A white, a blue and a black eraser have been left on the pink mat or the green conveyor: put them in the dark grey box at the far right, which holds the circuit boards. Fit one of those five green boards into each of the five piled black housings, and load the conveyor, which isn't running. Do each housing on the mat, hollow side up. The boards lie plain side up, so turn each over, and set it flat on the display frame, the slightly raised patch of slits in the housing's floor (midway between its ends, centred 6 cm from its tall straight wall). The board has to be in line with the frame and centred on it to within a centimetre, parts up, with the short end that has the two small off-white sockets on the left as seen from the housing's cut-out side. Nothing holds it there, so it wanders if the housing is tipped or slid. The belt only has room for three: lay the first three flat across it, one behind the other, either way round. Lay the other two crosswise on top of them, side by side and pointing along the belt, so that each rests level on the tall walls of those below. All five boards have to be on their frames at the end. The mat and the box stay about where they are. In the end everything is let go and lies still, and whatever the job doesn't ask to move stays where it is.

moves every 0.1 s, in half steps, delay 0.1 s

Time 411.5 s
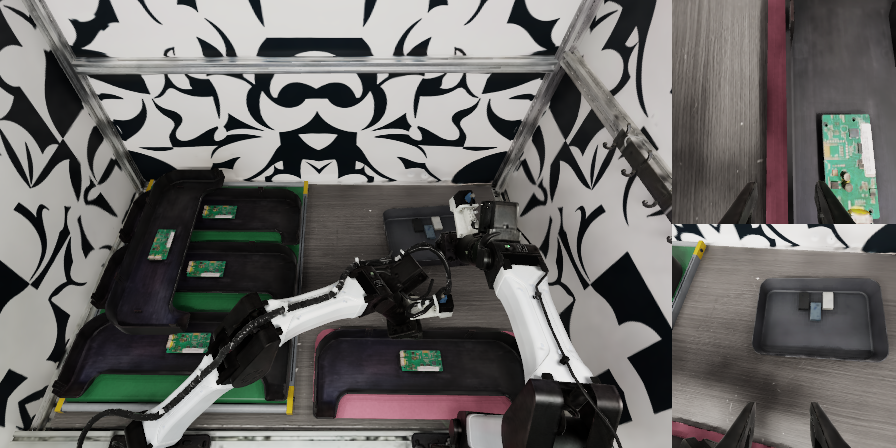C553 R563677372483574565598509515037 L550718338554584496499496400037

L500528498
L500522498
L499520496
L499518496
L498516498
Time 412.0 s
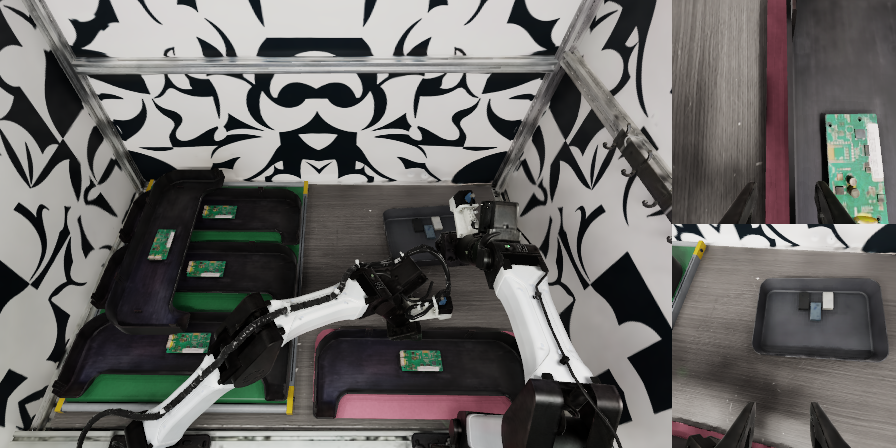C553 R563677372483574565598509515037 L550719338554584496499496400037

L498516498
L496516497
L497514496
L498508498
hold
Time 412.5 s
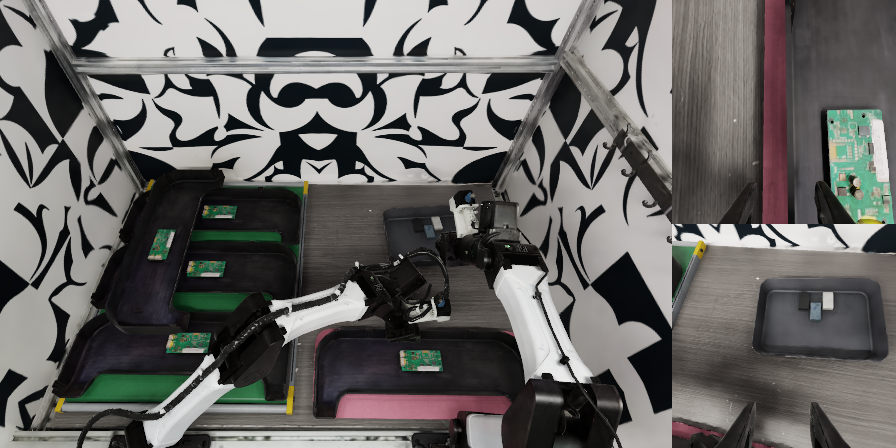C553 R563677372483574565598509515037 L549722337553585496499496400037

L502496502
hold
hold
L500498500500498500463
L498498500500498500463
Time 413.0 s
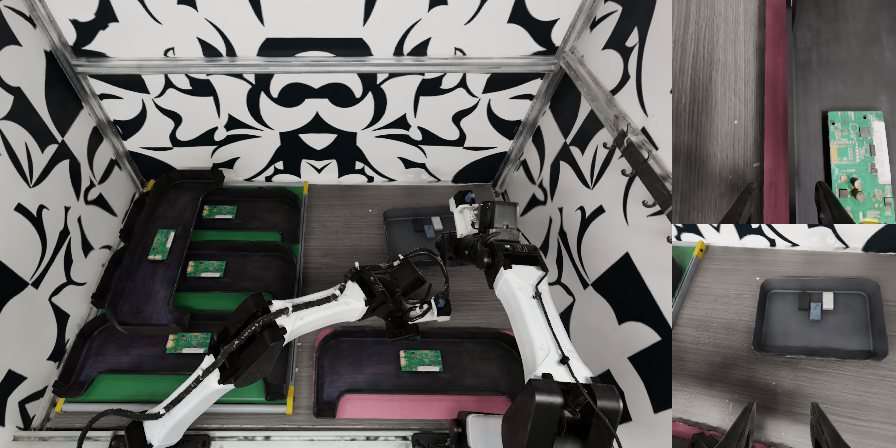C553 R563677372483574565598509515037 L549722338554584496499496400026

L500498500500498500486
L499500506
L499500506
L499500506
L499496504
L499492504
L499482504
L499470504
L499458504
L499446504
L501442504500498500497
L505440505498498498497
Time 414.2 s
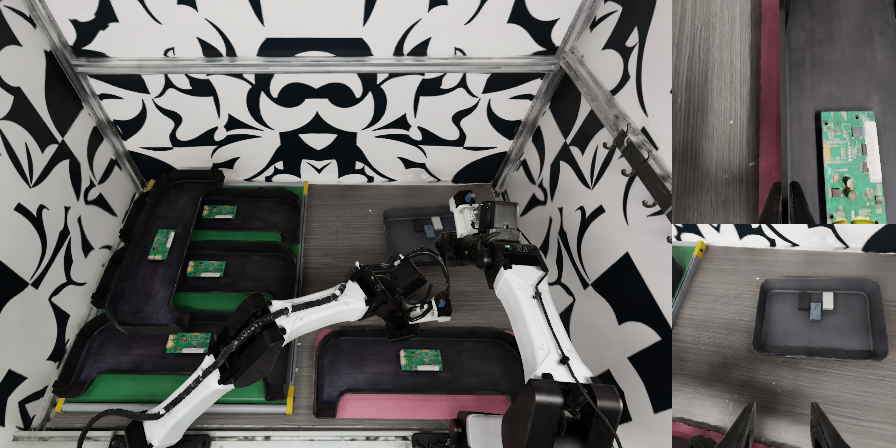C553 R563677372483574565598509515037 L549721337553585495499495400004

L508446503
L514452498493502495497
L515460494493502493497
L513462494493504491497
L513462492493504491497
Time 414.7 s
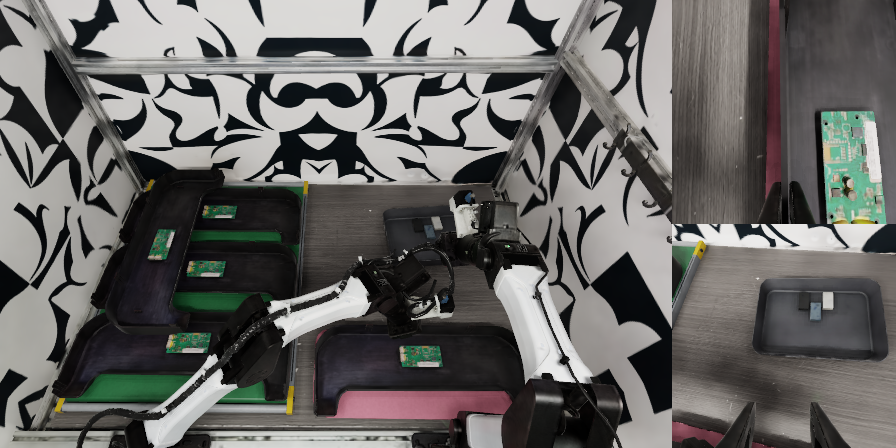C553 R563677372483574565598509515037 L549718338550587496501495400004

L513460492494504489497
L513460492494504489497
L513464494494504489497
L513464494494504489497
L514468498497502490497
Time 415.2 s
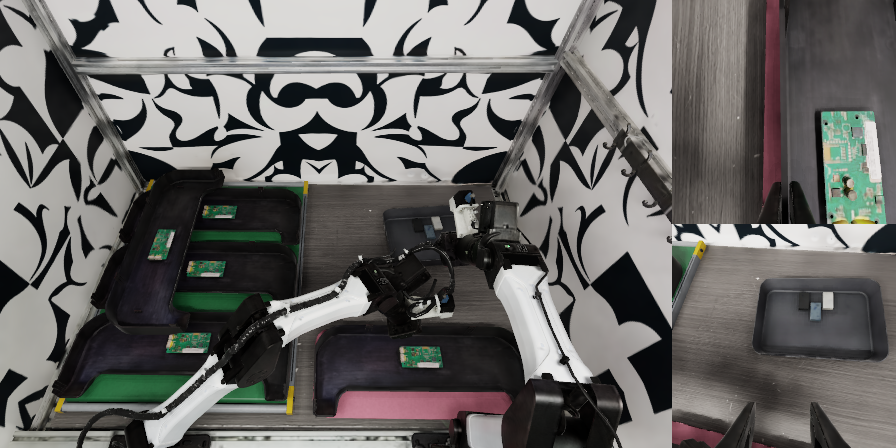C553 R563677372483574565598509515037 L549717337550586495500494400004

L508480499499502494497
L502490498
hold
hold
hold
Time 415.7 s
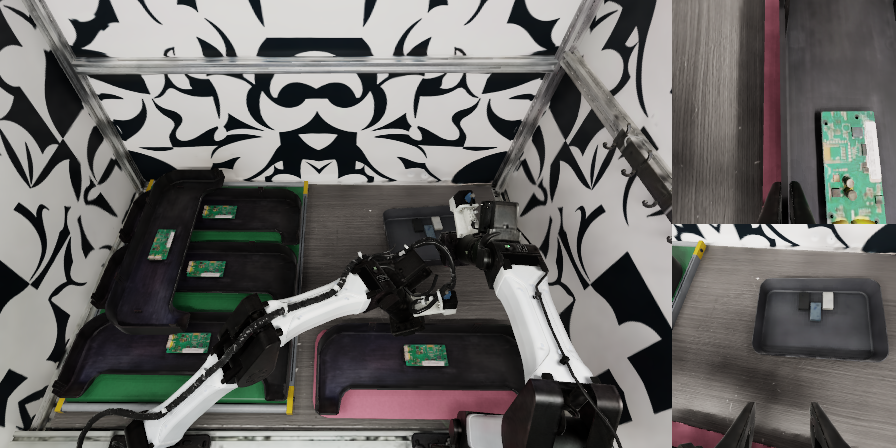C553 R563677372483574565598509515037 L551714337553584493499493400004

L494490497
L487482496
L473458492
L458434487500502500497
L438396488
L424370492505500493497
L406376502505492493497
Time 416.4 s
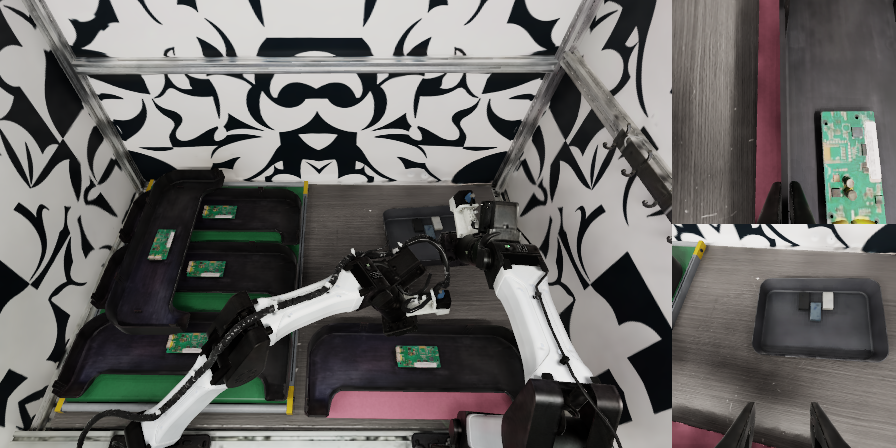C553 R563677372483574565598509515037 L544708335551586492500491400004

L393394512503484496497
L396436524502478498497
L405470533500474500497
L414492538500472502497
L423502545502470502497
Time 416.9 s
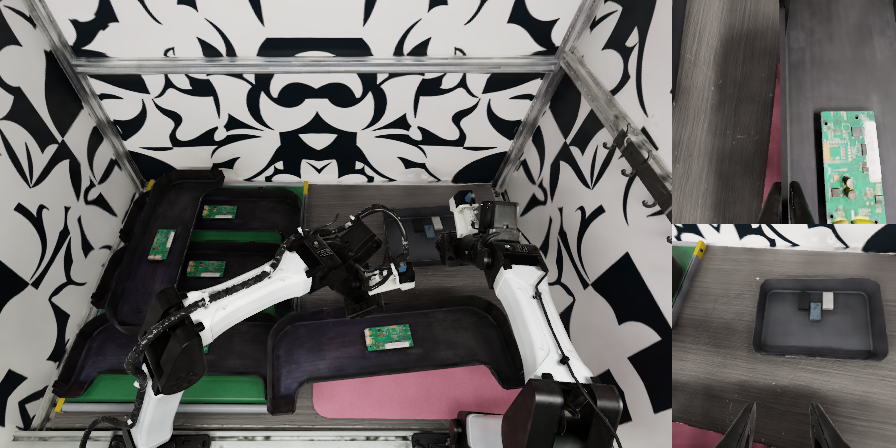C553 R563677372483574565598509515037 L524690338554584499512491401004

L426500550506468499497
L427494556510466497497
L448490547512472496497
L448490547512472496497
L444496550512472496497
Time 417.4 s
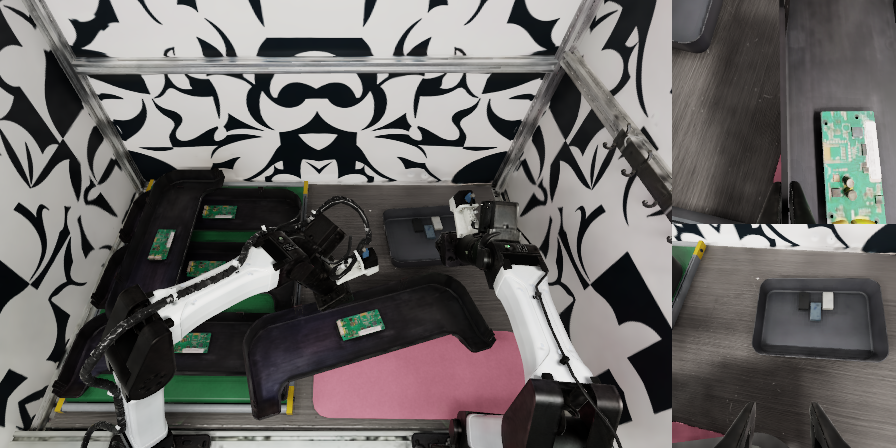C553 R563677372483574565598509515037 L508692346552585506530489405004

L428502552510468499497
L442500546510472501497
L440496550510470501497
L438494549512470498497
L426496550510468499497
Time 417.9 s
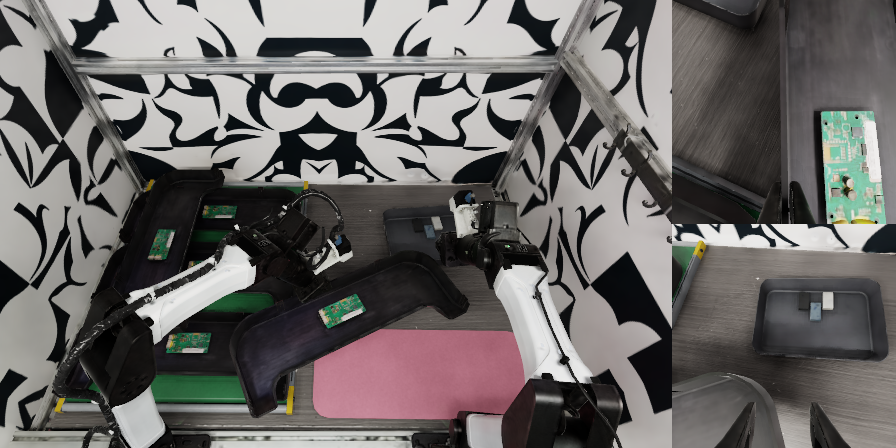C553 R563677372483574565598509515037 L496693352551585515545489411004

L439494542510474501497
L438492549510470501497
L436490547510468501497
L426492548510466501497
L418490553510462503497
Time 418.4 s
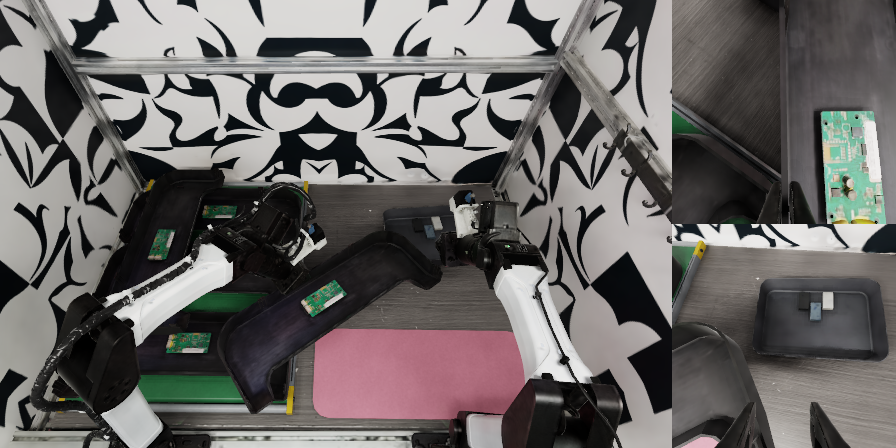C553 R563677372483574565598509515037 L484693359548585524560488421004

L415488560510458503497
L423488555510460503497
L422488553508460503497
L418488553508460503497
L420488551509460505497
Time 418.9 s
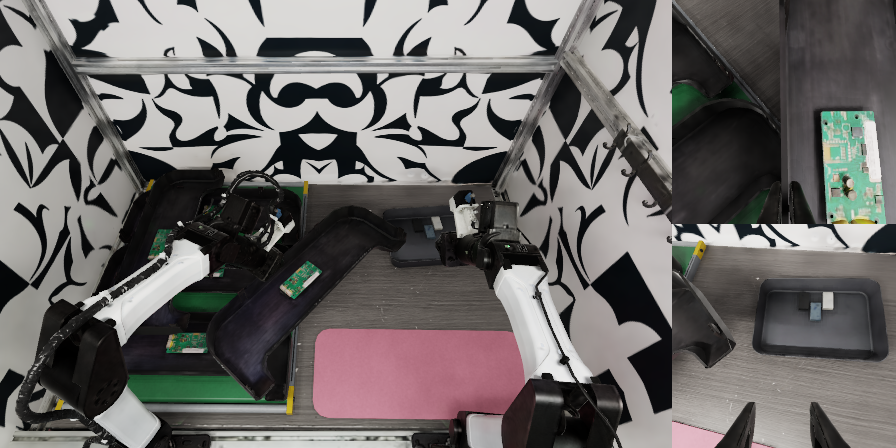C553 R563677372483574565598509515037 L468692367541585534577489437004

L416486552509460505497
L416484550509460505497
L414482550509460505497
L410478550509460505497
L410472552511460507497
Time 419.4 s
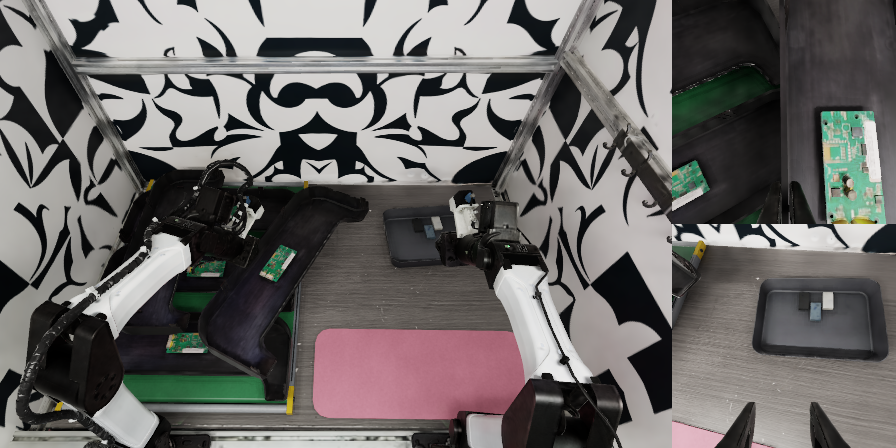C553 R563677372483574565598509515037 L453691375531585542589488457004

L410468552511460507497
L410466554511460507497
L416470552509460507497
L423478547507464507497
L441488538505472507497
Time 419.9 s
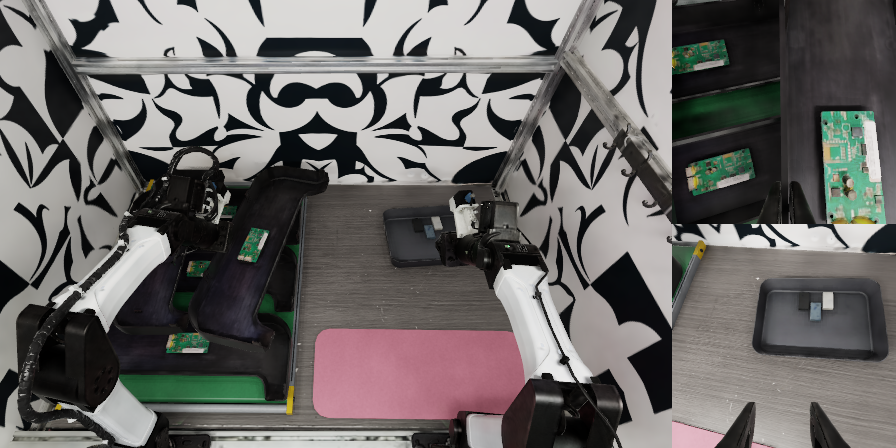C553 R563677372483574565598509515037 L437687382521584550597489478004

L448496533503476508497
L454502530503478508497
L458504530503480508497
L460500532503480508497
L464498531503482510497
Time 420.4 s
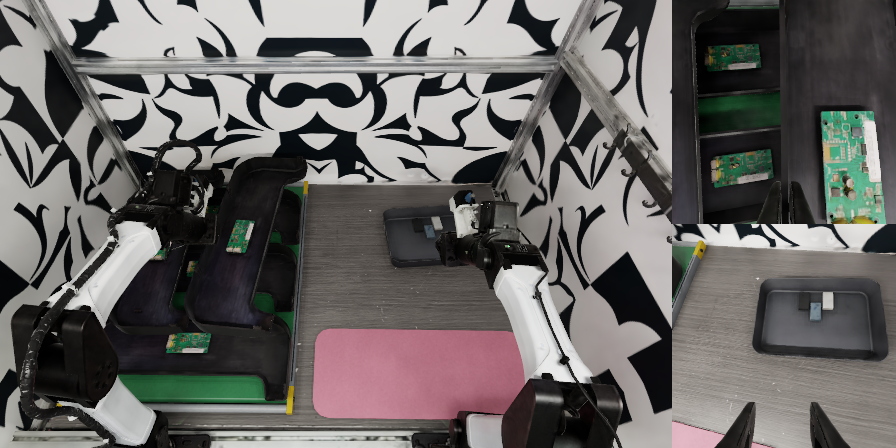C553 R563677372483574565598509515037 L430686385515584552599488489004

L468496531505484509497
L467498529505486509497
L467500527505486509497
L466500529503486510497
L471498526505486509497
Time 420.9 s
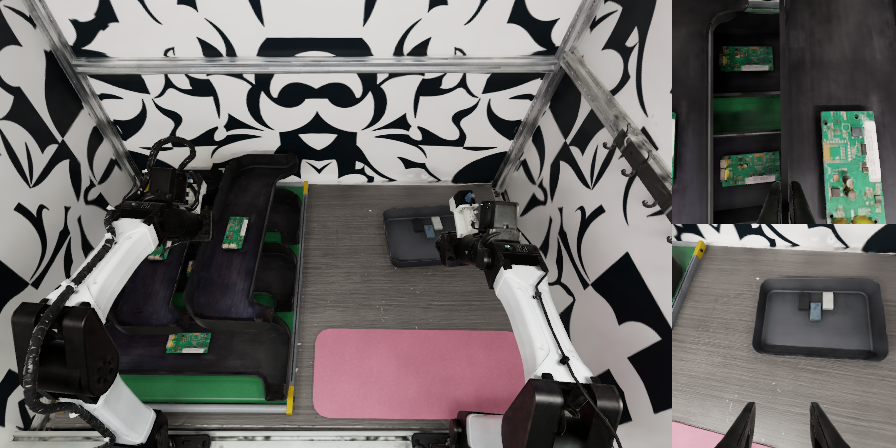C553 R563677372483574565598509515037 L427685387513584552599489494004

L477498525505490507497
L481500523505492507497
L483500522505492507497
L483500522505492507497
L485500522505494509497
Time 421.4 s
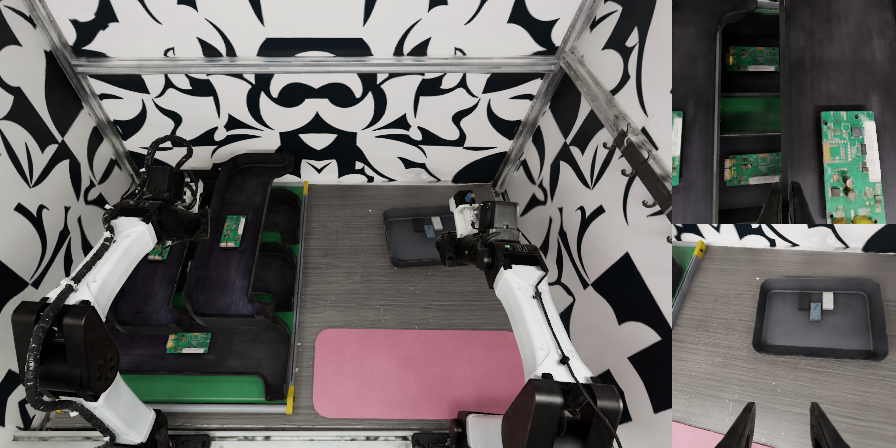C553 R563677372483574565598509515037 L425685387511585552599489497004

L487498520505494507497
L490496515505496505497
L494492513506498503497
L497492510506498501497
L499494506
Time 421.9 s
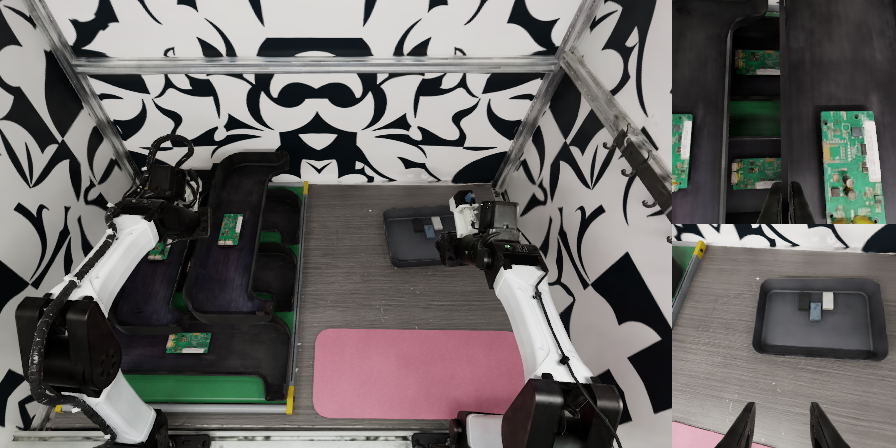C553 R563677372483574565598509515037 L423686389507584553600492499004

L500496502
hold
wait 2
L502508498
L502514498
L501532496
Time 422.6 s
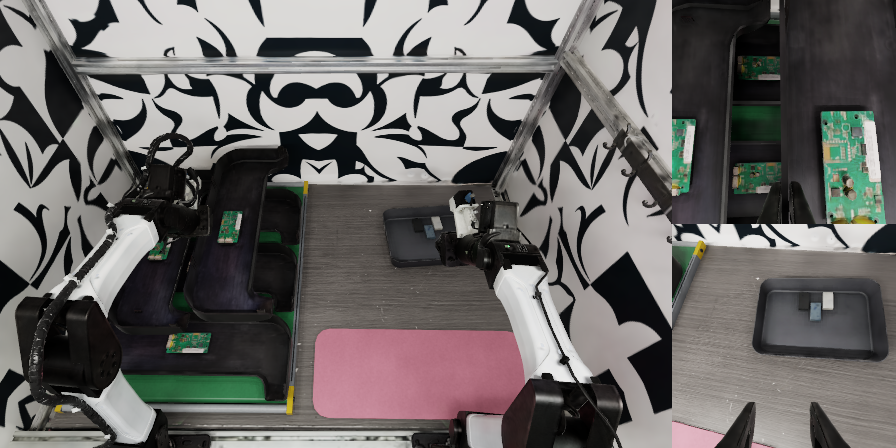C553 R563677372483574565598509515037 L423685390507583555600492500004

L501550494
L501570490
L501572490
L501552496
L502548500
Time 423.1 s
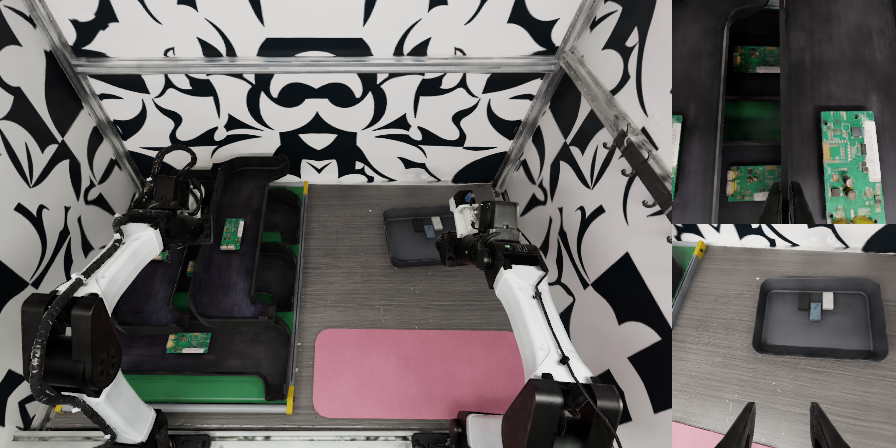C553 R563677372483574565598509515037 L423693390506583555600492500004

L502546500
L502550498
L501554494
L501550494494502501497
L501544492
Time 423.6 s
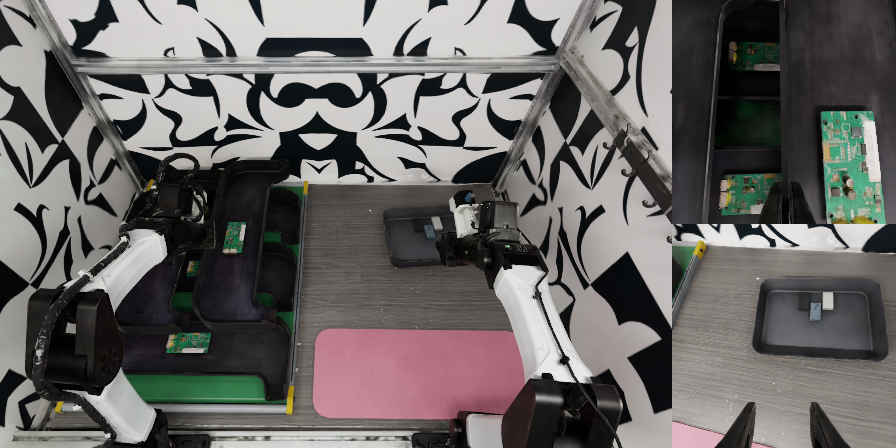C553 R563677372483574565598509515037 L423698391507582556600492500004

L501540492
L501540490
L501542490
L500540488494500501497
L500538488494500501497
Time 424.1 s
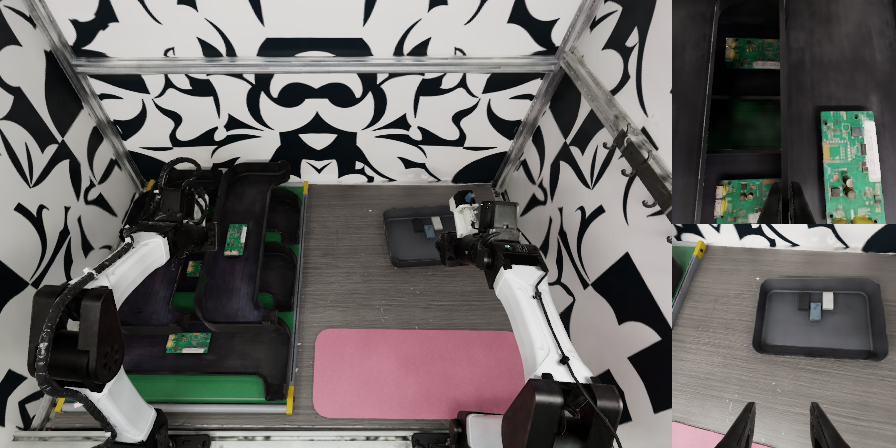C553 R563677372483574565598509515037 L423701391507582557600492500004

L500532488494500501497
L500530488494500501497
L500528488494500501497
L500530486492500501497
L500530486492502501497
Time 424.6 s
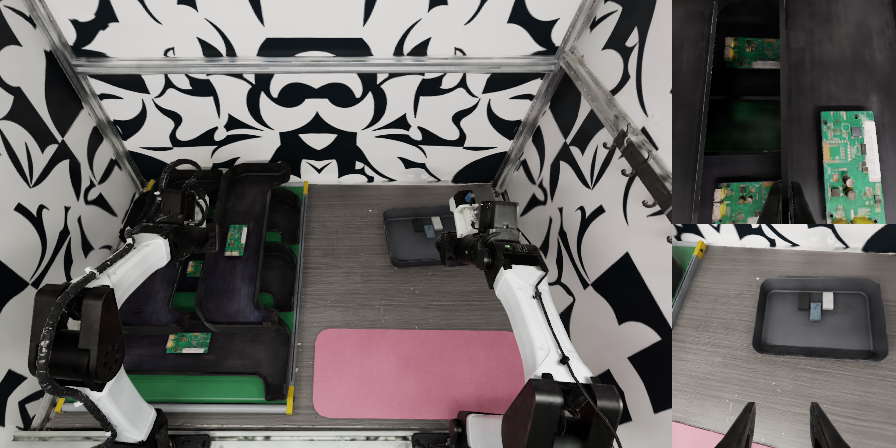C553 R563677372483574565598509515037 L423702392507582557600492500004

L500530486492502501497
L500526486492502501497
L501518490
L501506496
L501506496
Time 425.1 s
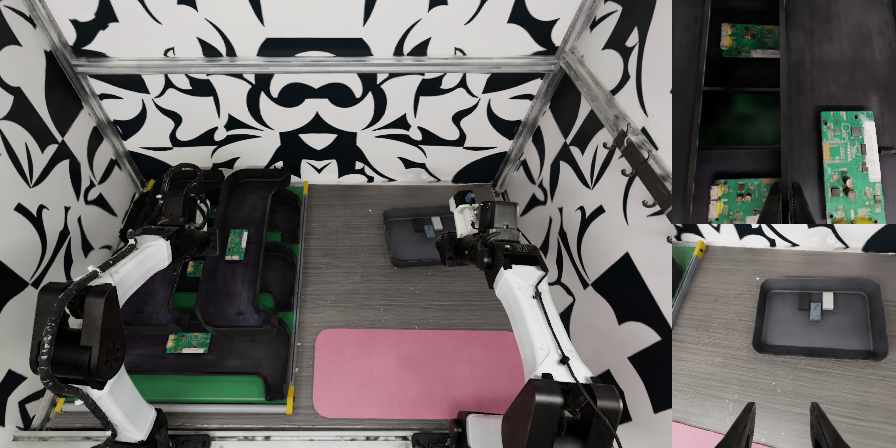C553 R563677372483574565598509515037 L423705390506583555600492500004

L501506496
L501504496
L501506496
L501504496
L499504496
L499504496
L499504496
L501504496
L499504496
L500502498
hold
L500500498500500500527
L500500498500500500527
L500502498498498500519
L497504494
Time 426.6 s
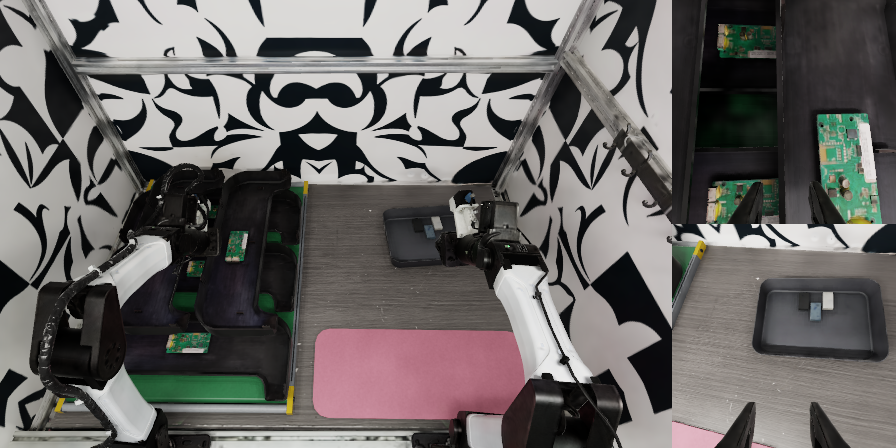C553 R563677372483574565598509515037 L424705391507583556600492499029

L497504494
L497504494
L497498494
L497492494
L497478496
L498460498
L496438501
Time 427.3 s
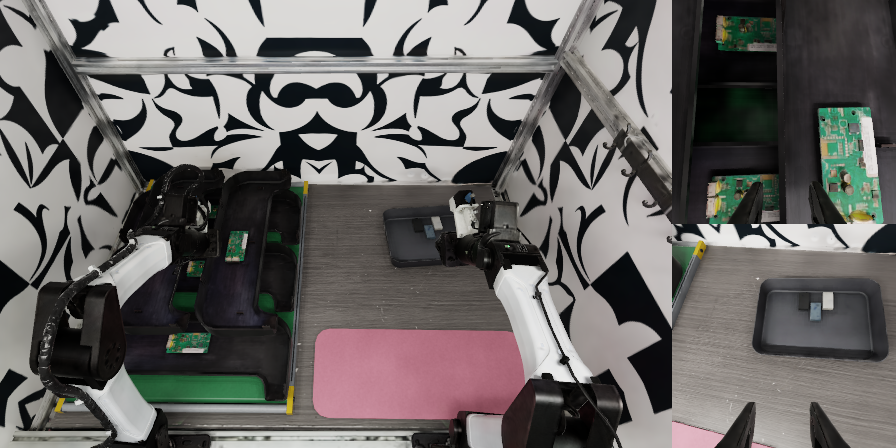C553 R563677372483574565598509515037 L424705389507584553600492499030

L496422501
L496408486
L499398474
L497396462
L496400454
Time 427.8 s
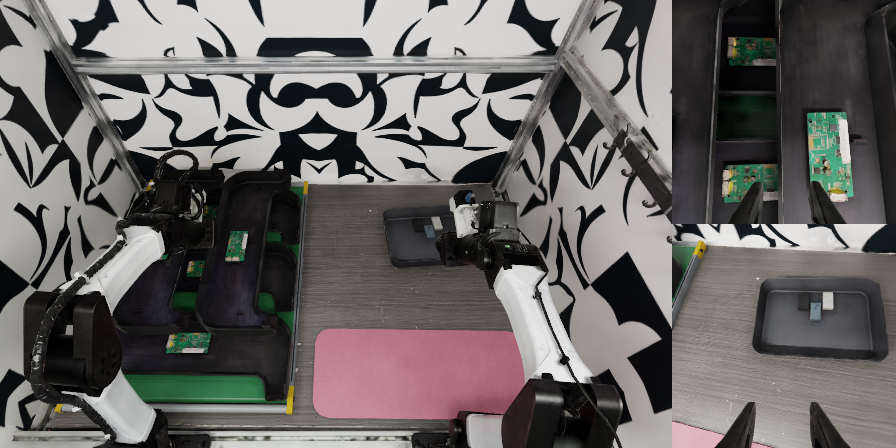C553 R563677372483574565598509515037 L423693388507584554600492499030

L496422458500498500540
L497442464498498500540
L499466476498498500540
L500478484500498500522
L499478490502498502512
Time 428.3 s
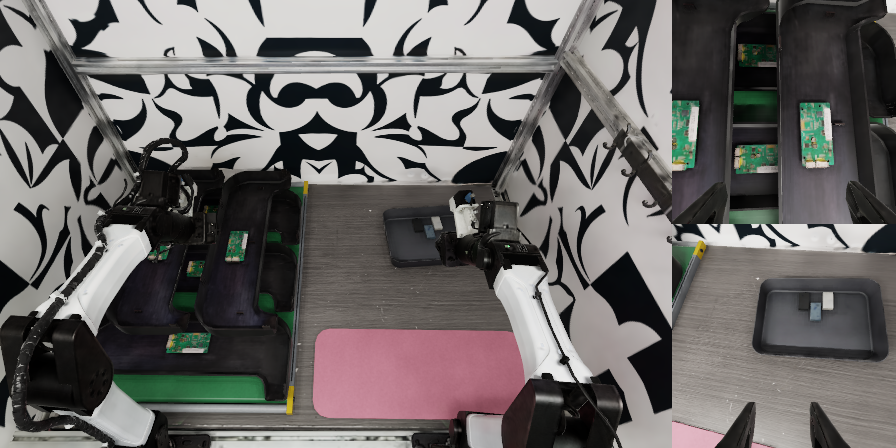C553 R563677372483574565598509515037 L423683383507584553600492499084

L499476494
L499476494
L499476496
L500478498
L502484500
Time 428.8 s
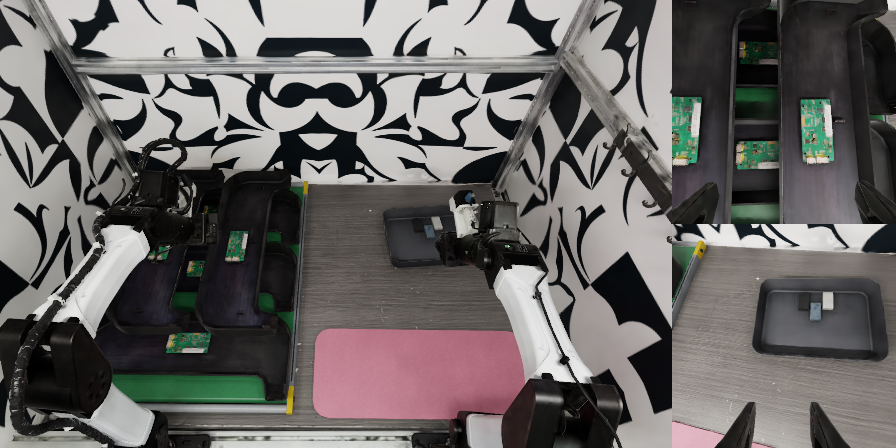C553 R563677372483574565598509515037 L423682382507584553600492499090

L502490502
L500496502
hold
hold
hold
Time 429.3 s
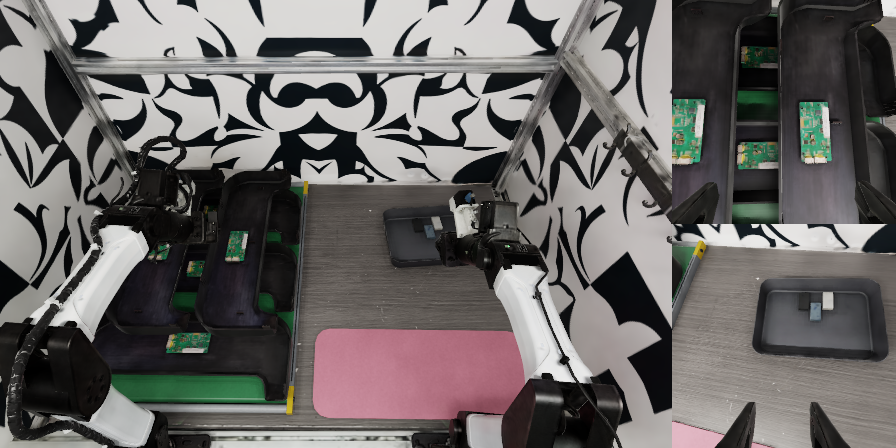C553 R563677372483574565598509515037 L423681382506584555600493500090

hold
hold
hold
hold
hold
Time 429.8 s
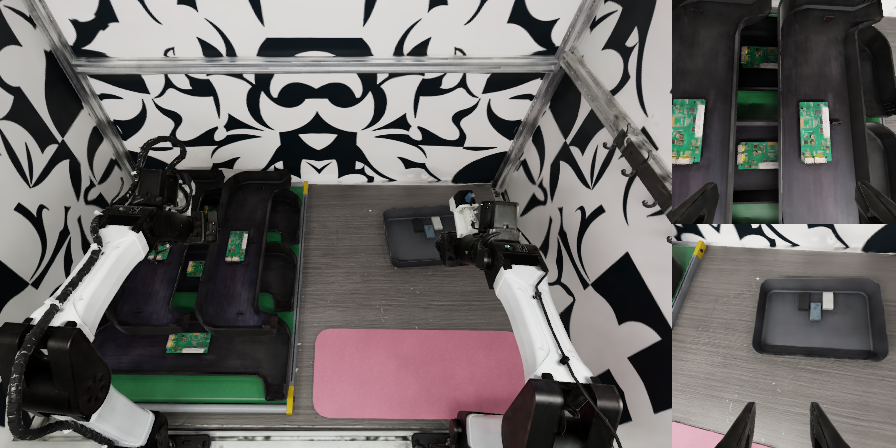C553 R563677372483574565598509515037 L423681382506584555600492500090

hold
hold
hold
hold
hold
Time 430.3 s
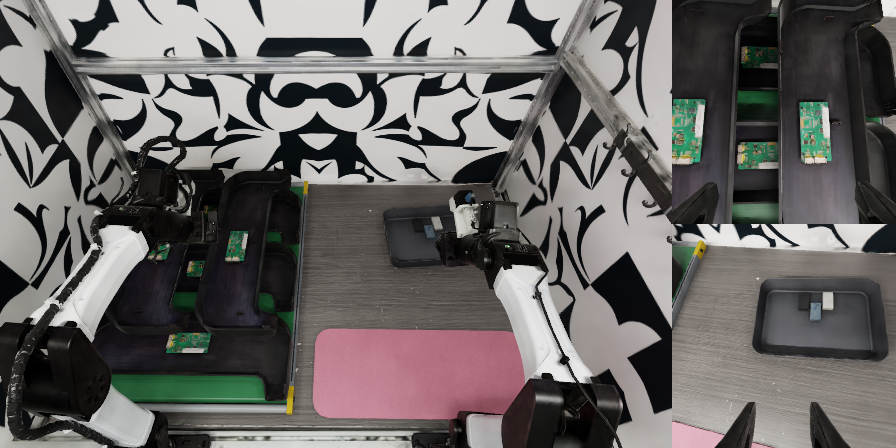C553 R563677372483574565598509515037 L423680382506584555600492500090

done
